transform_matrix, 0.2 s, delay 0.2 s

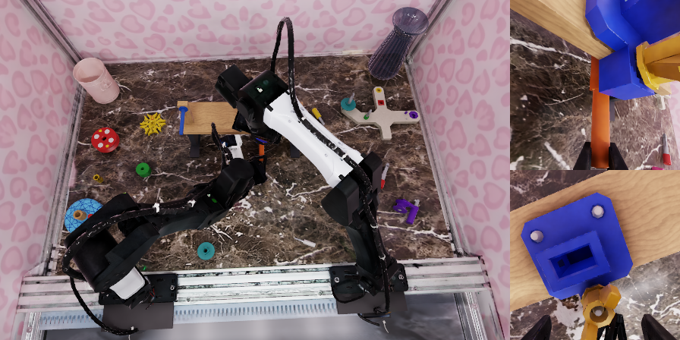R 381 -34 160, 25 -9 -96, -39 -92 -2, 75. L 326 -33 85, 70 -52 -49, -4 -71 70, 13. Camera 5 -2 879, 34 -1 -94, -4 -100 0
right matrix: 0.885 -0.393 0.250 0.381 -0.383 -0.919 -0.087 -0.034 0.264 -0.019 -0.964 0.160; gripper: 0.075
left matrix: 0.710 -0.039 0.704 0.326 0.472 -0.715 -0.516 -0.033 0.523 0.698 -0.489 0.085; gripper: 0.013

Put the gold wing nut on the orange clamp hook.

right matrix: 0.960 0.002 0.279 0.387 -0.009 -0.999 0.038 -0.034 0.279 -0.039 -0.959 0.178
left gripper: 0.000
